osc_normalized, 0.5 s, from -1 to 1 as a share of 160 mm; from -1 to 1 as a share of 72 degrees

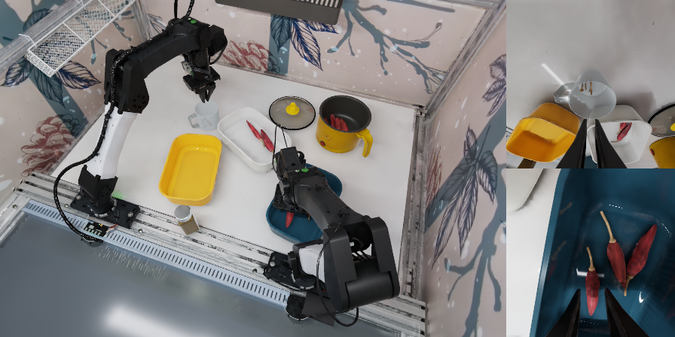R 176 -218 46, 28 3 -96, 10 -99 0, 34. L 423 158 124, -2 0 -100, 80 -60 -2, 12. Camera -252 -246 842, 53 18 -83, 33 -94 0

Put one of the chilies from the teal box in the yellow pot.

[-0.008, -0.004, -0.136, 0.000, 0.000, 0.000, 0.27, 0.000, 0.000, 0.000, 0.000, 0.000, 0.000, 0.76]
